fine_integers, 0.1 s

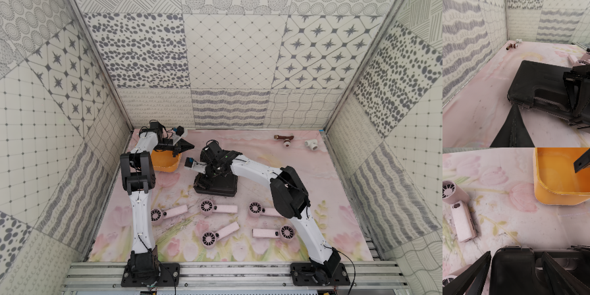R 365 158 75, 7 64 -76, 99 -12 -1, 77. L 523 197 110, 15 -94 -31, -99 -16 2, 0. Camera -120 62 886, 64 -1 -77, -1 -100 1
36469,15753,7509,-19381,-17025,-7005,7674,52297,19717,11025,15776,-13224,11279,0

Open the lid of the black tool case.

36183,15188,6223,-19818,-17251,-6588,5967,52297,19717,10999,15777,-13211,11266,0
